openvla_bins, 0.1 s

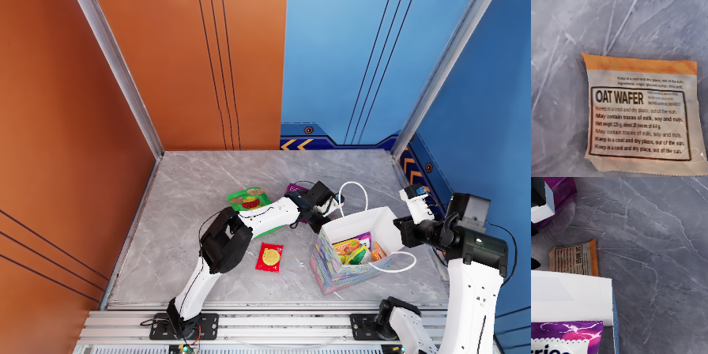R 371 128 694, -19 -4 98, 96 -22 17, 2. L 210 163 913, 50 35 79, 44 68 -59, 47. Camera 879, -1 -64 -77

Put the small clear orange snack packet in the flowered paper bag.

128 128 128 128 128 128 0 128 129 128 128 128 128 130
